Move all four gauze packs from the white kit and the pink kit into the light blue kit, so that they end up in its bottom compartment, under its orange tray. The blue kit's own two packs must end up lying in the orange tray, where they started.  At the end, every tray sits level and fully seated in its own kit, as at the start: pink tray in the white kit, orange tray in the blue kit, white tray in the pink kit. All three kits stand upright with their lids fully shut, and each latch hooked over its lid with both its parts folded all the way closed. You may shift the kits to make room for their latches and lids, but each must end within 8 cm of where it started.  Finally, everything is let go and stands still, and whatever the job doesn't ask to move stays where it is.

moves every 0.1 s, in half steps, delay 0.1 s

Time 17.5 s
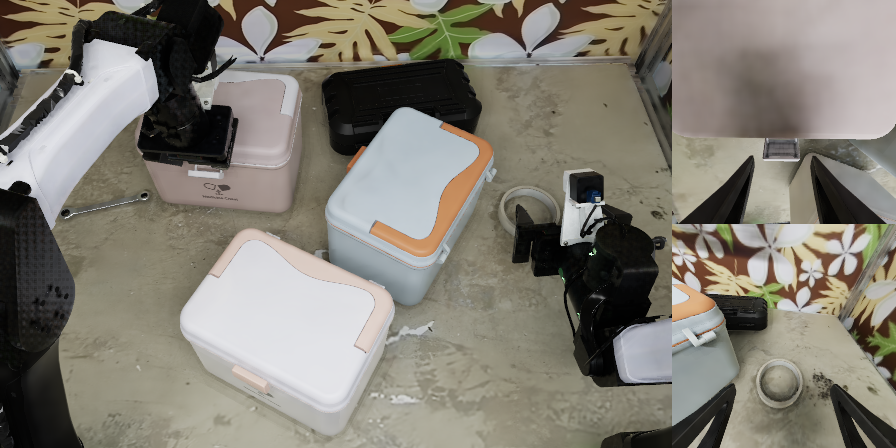C557 R577672369497529596599491506097 L459660377503597523600499490059

L497506511500500500480
L498512513500500500489
L499516510
L501518506
L503520505
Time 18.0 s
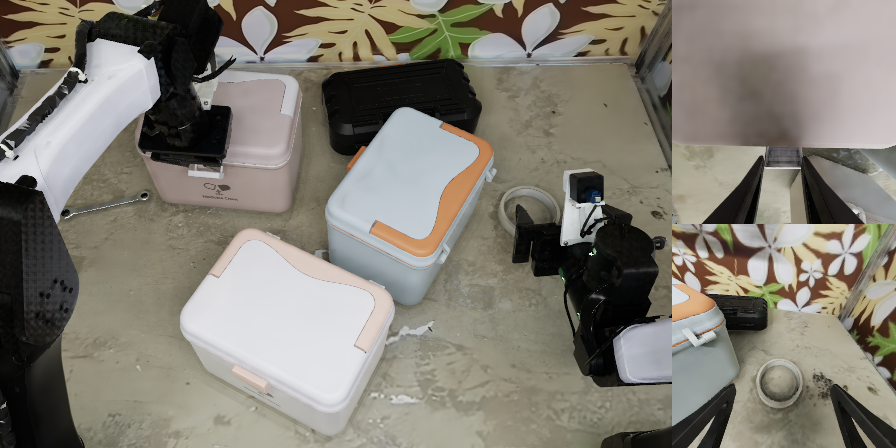C557 R577672369497529596599491506097 L459662379503597523600499491040

L501526502
L501530497
L501526497
L501518497
L501512497
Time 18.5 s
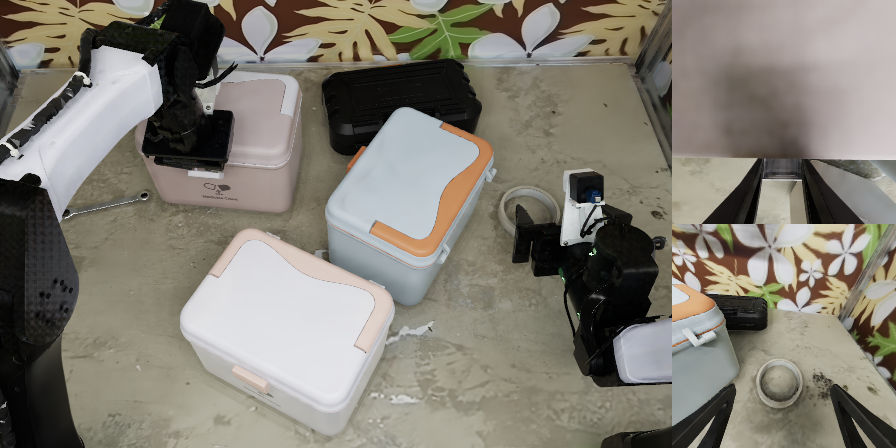C557 R577672369497529596599491506097 L459664380503597523600499491040

L500510496
L499510494
L500510496
L499508498
L499504503
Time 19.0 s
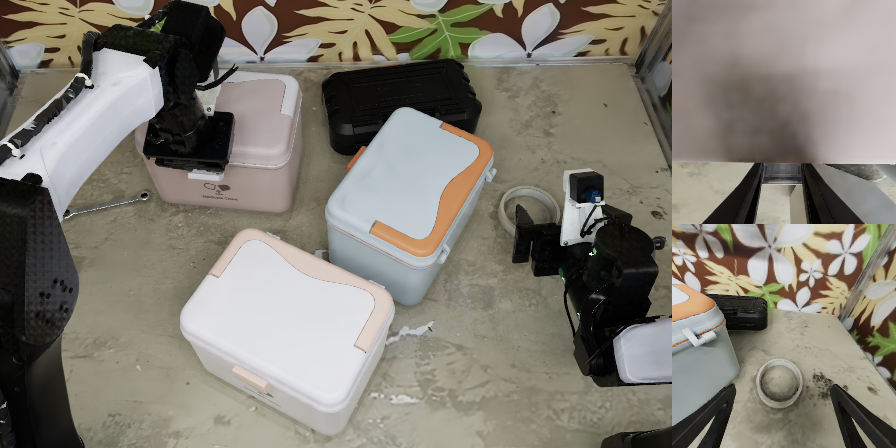C557 R577672369497529596599491506097 L459665380503597523600499491040

L500504507
L500504507
L501502506
L501496506
L500494504
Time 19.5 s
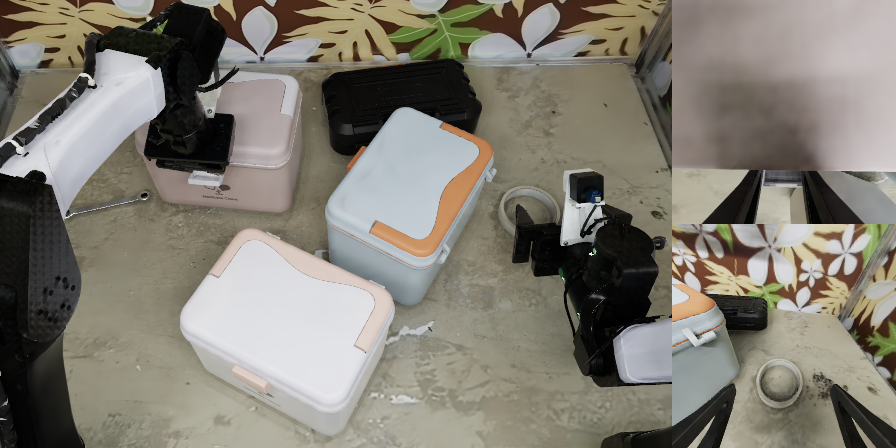C557 R577672369497529596599491506097 L459666380503597522600499491040

L500494504
L501494506
L500494504
L501494502
L500496500
L500496500
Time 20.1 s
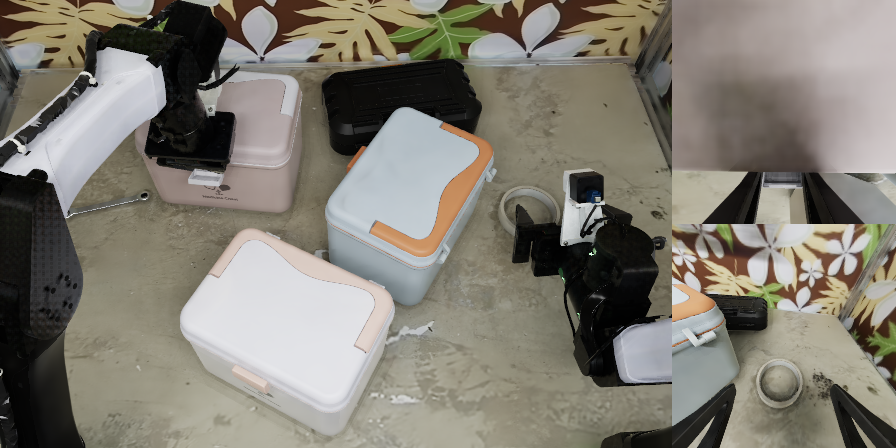C557 R577672369497529596599491506097 L459666380503597522600499491040

hold
hold
L500498500501502502486
L500498500501500502486
L500498500500500500493
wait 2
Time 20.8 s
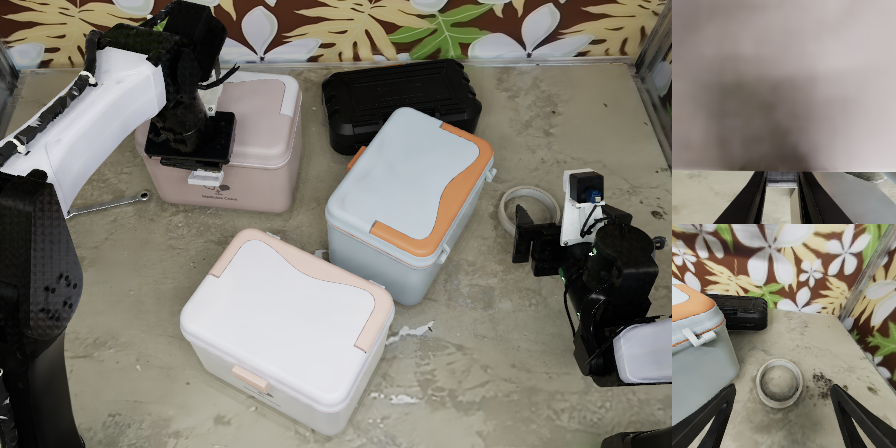C557 R577672369497529596599491506097 L459666380503597522600499490030

hold
L498498501501500502506
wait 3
L500486507509500499500
L500476512516500499500
L502464515525500499500
L502452518534500498500
L501432525547500497500
L503414531555498494500
L504398537564498493500
L505390546569498493500
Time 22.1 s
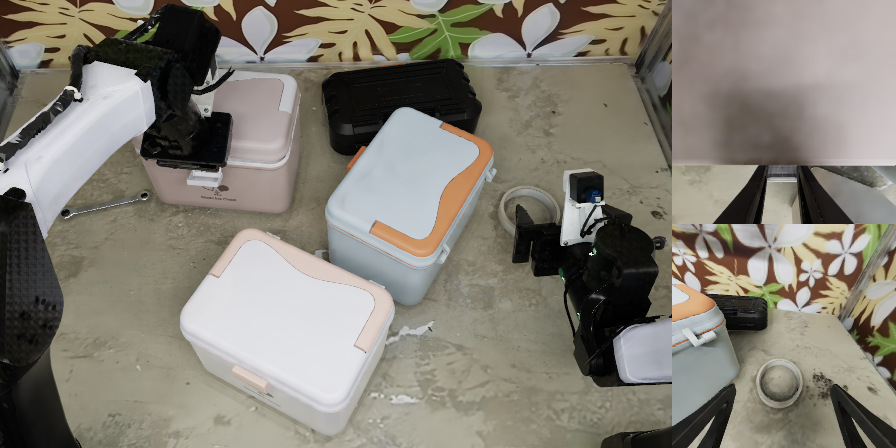C557 R577672369497529596599491506097 L459661381504593537599499490030

L504394549569498493500
L505396551567498494500
L504402552560498494500
L505402553553498495500
L505398561546498495500
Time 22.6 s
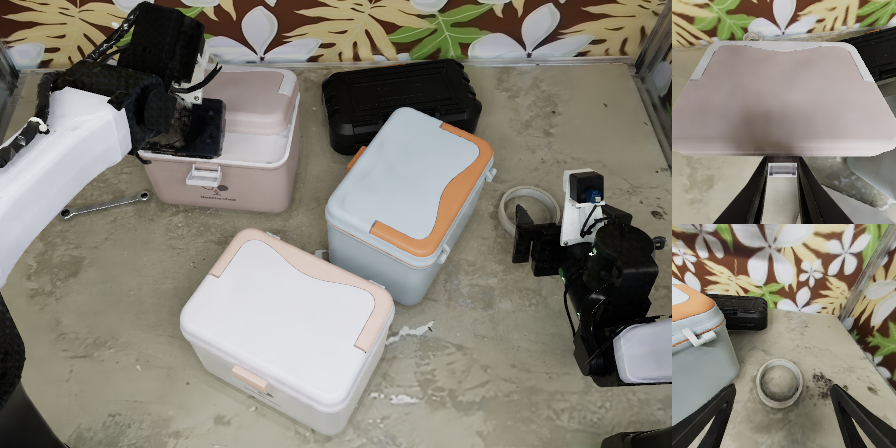C557 R577672369497529596599491506097 L459651384506582557599499490030

L507396564542498495500
L508390570539498495500
L510396574536500497500
L508430554525500499500
L506458536518500498500
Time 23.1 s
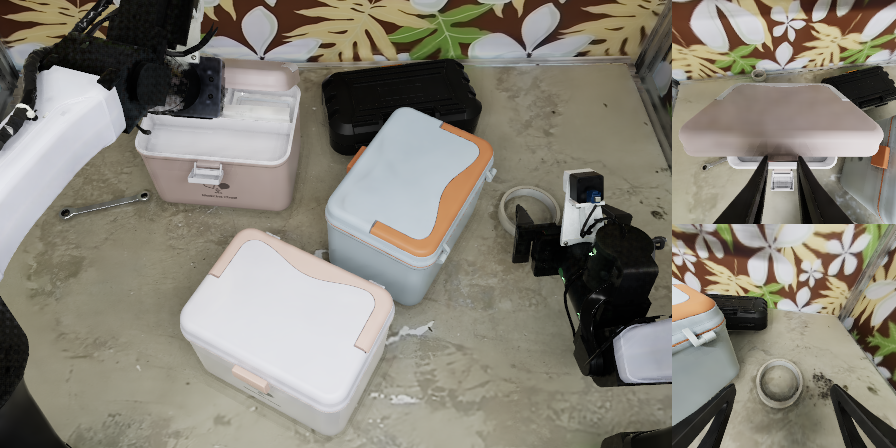C557 R577672369497529596599491506097 L460639393507573567600499490030

L505470523515500498500
L504472521515500498500
L504472521515500498500
L504472521515500498500
L504472521513500499500
L503474520513500499500
L503476517513500499500
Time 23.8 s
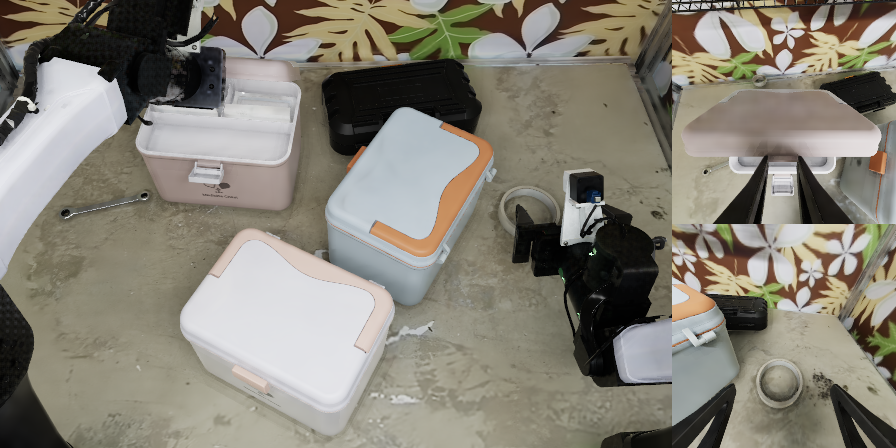C557 R577672369497529596599491506097 L461638394507572569600500490030

L503482512511500498500
L501486509506500499500
L501492502
L500496500
hold
